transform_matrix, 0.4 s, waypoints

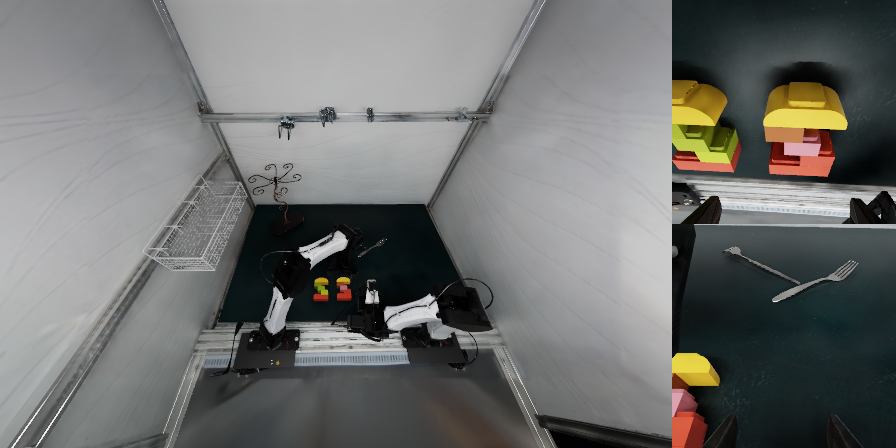R 169 -82 68, 91 0 -42, 0 -100 0, 55. L 219 33 96, -29 3 -96, 1 -100 -3, 81. Camera -133 65 886, 64 -1 -77, -2 -100 0
right matrix: 0.424 -0.003 0.906 0.169 -0.001 -1.000 -0.003 -0.082 0.906 0.000 -0.424 0.068; gripper: 0.055
left matrix: 0.957 0.006 -0.289 0.219 0.015 -0.999 0.028 0.033 -0.289 -0.031 -0.957 0.096; gripper: 0.081

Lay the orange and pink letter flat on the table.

right matrix: 0.425 -0.003 0.905 0.169 -0.002 -1.000 -0.002 -0.082 0.905 -0.001 -0.425 0.068; gripper: 0.054
left matrix: 0.962 0.006 -0.274 0.218 0.010 -1.000 0.013 0.035 -0.274 -0.015 -0.962 0.109; gripper: 0.082
